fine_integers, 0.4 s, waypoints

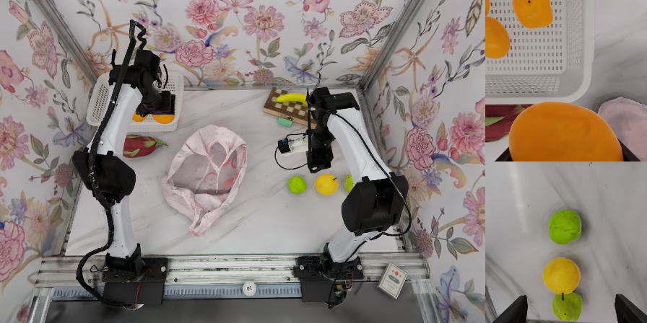R 298 -250 181, -7 3 -100, 100 -1 -7, 73. L 480 235 202, 33 1 -94, 0 -100 -1, 73. Camera -89 -37 931, 46 0 -89, -1 -100 -1
29841,-25012,18062,-21849,-21550,401,7285,47965,23479,20224,-30869,16,-5208,7273

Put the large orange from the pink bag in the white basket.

29835,-25014,18090,-21862,-21562,379,7354,57171,28238,11816,-30581,-93,-6760,6726
